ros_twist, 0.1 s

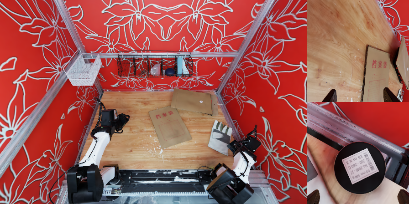R 127 -485 61, 26 -49 -83, -88 -48 0, 97. L 324 257 156, 69 -34 -64, 34 -62 71, 59. Camera -130 65 881, 65 0 -76, 0 -100 -1

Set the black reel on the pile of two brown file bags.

right_twist: {linear: {x: 0.011, y: -0.022, z: -0.050}, angular: {x: 0.00, y: 0.00, z: 0.00}}
right_gripper: {position: 0.097}
left_twist: {linear: {x: 0.000, y: 0.000, z: 0.000}, angular: {x: 0.00, y: 0.00, z: 0.00}}
left_gripper: {position: 0.060}
